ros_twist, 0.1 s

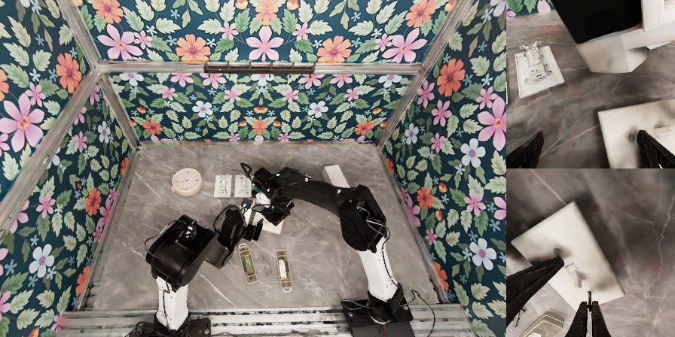R 316 -38 55, -3 -2 -100, 63 -78 0, 5. L 351 55 37, 73 -48 -48, -54 -84 1, 91. Camera -108 106 923, 61 -8 -79, -11 -99 2

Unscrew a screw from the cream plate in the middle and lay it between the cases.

right_twist: {linear: {x: 0.000, y: 0.000, z: 0.000}, angular: {x: 0.00, y: 0.03, z: -0.03}}
right_gripper: {position: 0.000}
left_twist: {linear: {x: 0.003, y: -0.008, z: 0.018}, angular: {x: -0.04, y: -0.09, z: -0.01}}
left_gripper: {position: 0.092}
